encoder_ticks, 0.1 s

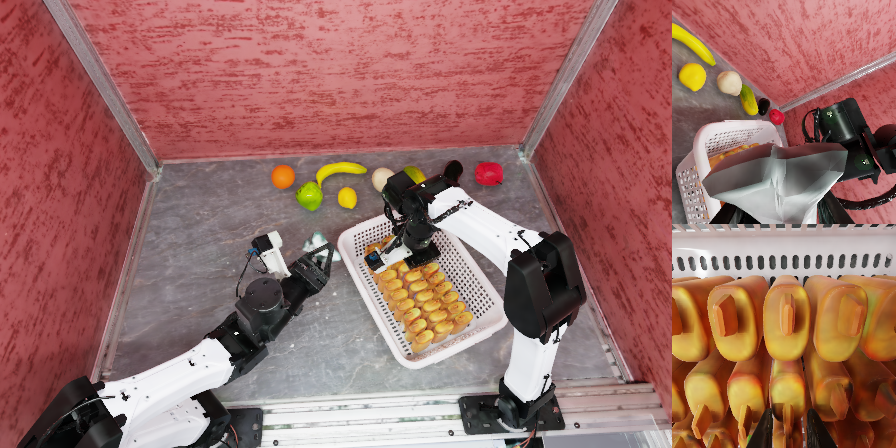R joints 29 109 90 -70 -1 -84, 315 -134 95, 0 1 -100, 93 37 1, 18. L joints -46 63 24 34 -12 -63, 276 63 223, 82 -57 -8, -21 -44 87, 41. Camera -107 44 890, 56 -1 -83, -5 -100 -2
2374,3291,3070,1250,2040,1097,18,1523,2762,2318,2438,1913,1332,41

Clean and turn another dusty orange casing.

2370,3292,3066,1252,2040,1093,19,1523,2762,2318,2438,1913,1332,30
